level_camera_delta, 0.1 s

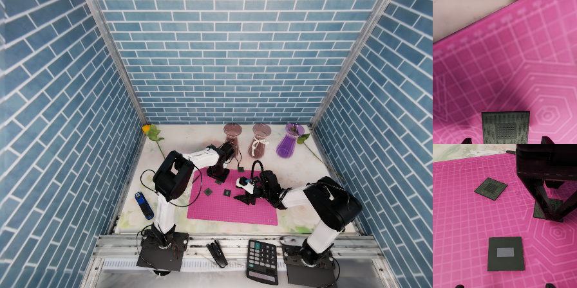R 103 843 383, -84 49 23, 27 1 96, 55. L 11 856 466, 6 100 6, 88 -3 -48, 48. Camera 887, 0 77 64, 100 0 0

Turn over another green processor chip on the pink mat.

R500500500500500500501 L459462486511502498505
